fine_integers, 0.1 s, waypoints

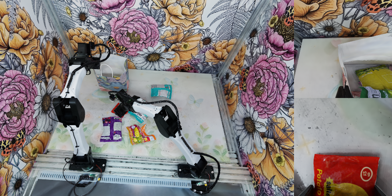R 363 179 18, 24 47 -85, 87 -49 -3, 71. L 549 333 265, 72 3 -69, 0 -100 -6, 3. Camera -174 -12 980, 56 1 -83, 5 -100 3
36285,17908,1850,-23926,-13806,-6604,7107,54873,33290,26528,-28431,407,-12155,307

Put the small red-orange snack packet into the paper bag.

36043,16171,8308,-23636,-13508,-7646,6956,54862,33212,26558,-28417,476,-12106,0
